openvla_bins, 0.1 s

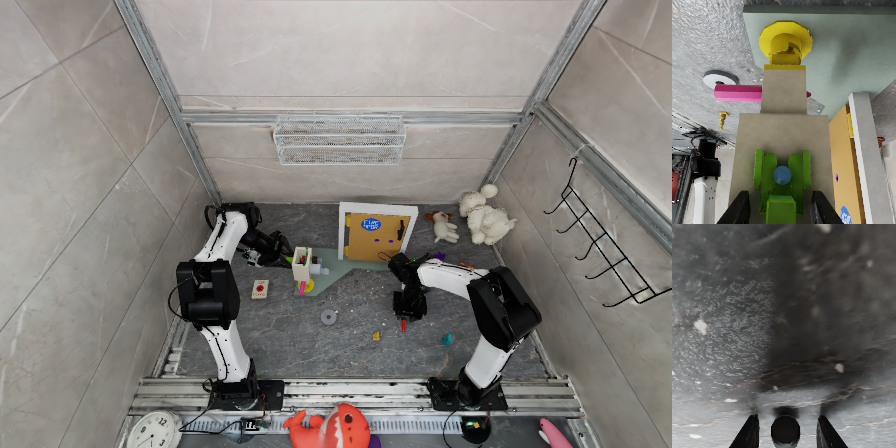R 226 309 897, -4 77 63, 99 13 -11, 36. L -146 114 853, 67 53 52, 9 -76 65, 36. Camera 901, 0 -64 -77

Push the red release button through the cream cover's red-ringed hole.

128 128 128 128 128 128 99 128 128 128 128 128 128 101
